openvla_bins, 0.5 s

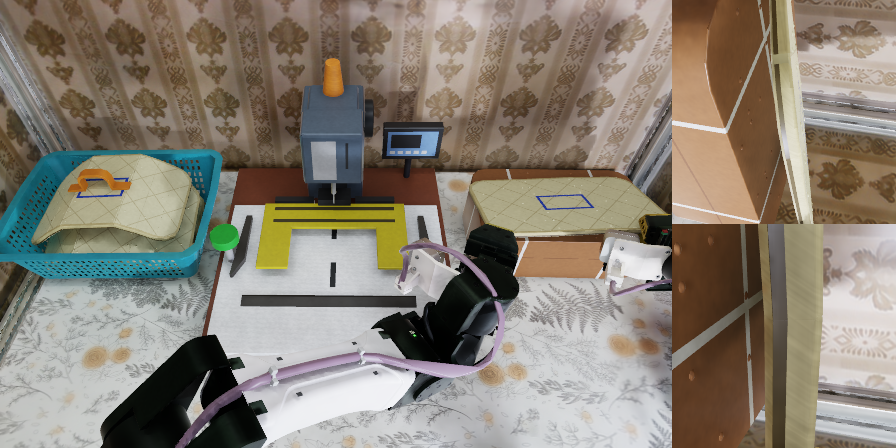R 462 5 724, -1 -53 85, -2 -85 -53, 8. L 214 46 667, 47 -48 74, 5 -82 -57, 66. Camera 704, -2 -66 -75

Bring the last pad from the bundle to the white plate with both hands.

128 128 128 128 128 128 0 161 116 153 126 132 123 179
